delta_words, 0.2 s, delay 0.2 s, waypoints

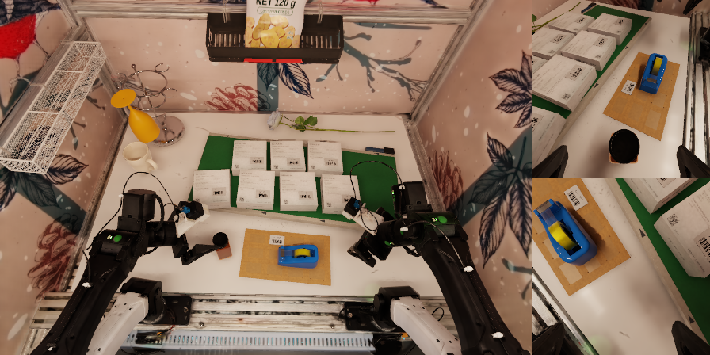R 254 735 288, -35 90 26, 61 1 79, 93. L -139 713 298, 80 52 28, 34 -1 -94, 92. Camera 886, 1 84 54, 100 -1 0

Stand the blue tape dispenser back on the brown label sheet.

R up 8 near 3 tipaway 1 ccw 1 tipleft 1 open 1 L right 0 tipaway 0 open 1
